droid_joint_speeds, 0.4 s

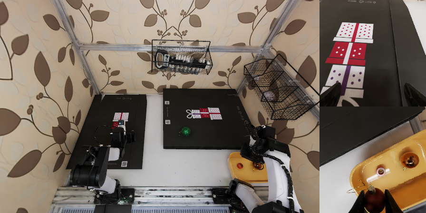R joints -23 55 49 -69 2 4, 166 -380 139, 25 -12 -96, -46 -89 -1, 27. L joints -3 88 20 31 -4 -4, 355 295 45, 82 2 -58, 4 -100 2, 93. Camera -123 79 885, 64 -1 -77, -1 -100 1

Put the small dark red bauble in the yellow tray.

[-0.54, 0.04, -0.10, 0.17, -0.01, -0.07, 0.77, 0.00, 0.00, 0.00, 0.00, 0.00, 0.00, 0.00]
